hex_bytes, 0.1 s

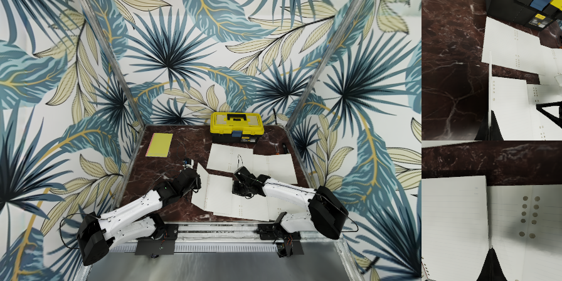R 145 864 331, -32 92 22, 93 35 -11, 0. L -63 756 363, 36 66 65, 92 -38 -12, 2. Camera 906, 1 78 63, 100 -1 0

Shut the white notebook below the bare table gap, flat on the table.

7FC804804800800800FEE88F6F37BE8607EA877FFF
